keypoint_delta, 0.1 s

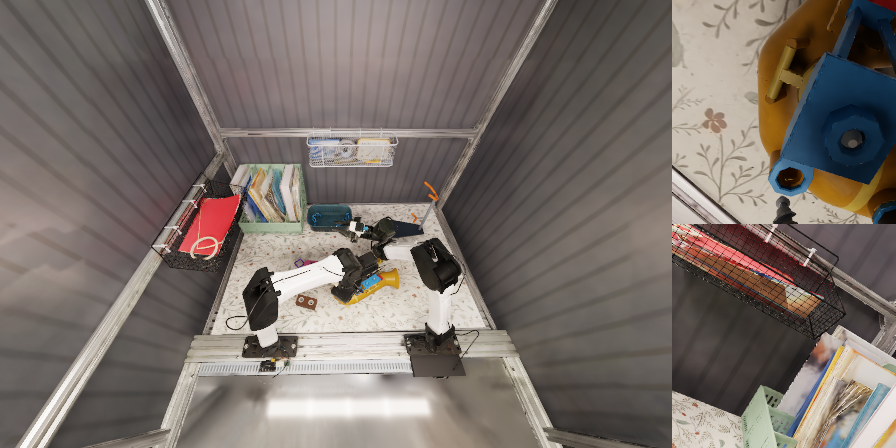R -2 633 505, -98 -19 9, 18 -51 84, 22. L 33 756 274, 0 100 0, 61 0 80, 15. Camera 897, -1 77 63, 100 1 0

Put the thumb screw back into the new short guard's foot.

R500500500501498504499502496 L500501502492501489510501512
